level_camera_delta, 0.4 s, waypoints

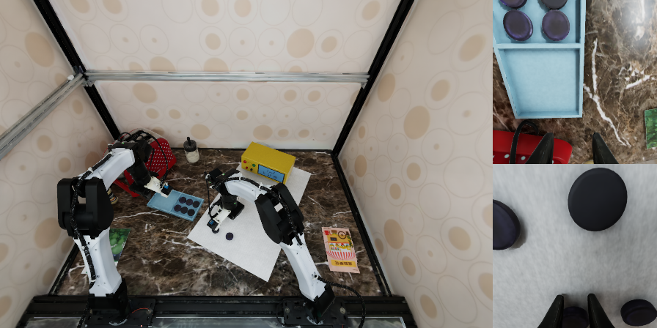R -49 825 452, 1 100 0, -79 1 61, 25. L -377 750 506, 0 100 -2, -32 -2 -95, 36. Camera 845, 1 74 67, 100 -2 0

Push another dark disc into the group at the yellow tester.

R520502518500499501494 L500500500500500501501
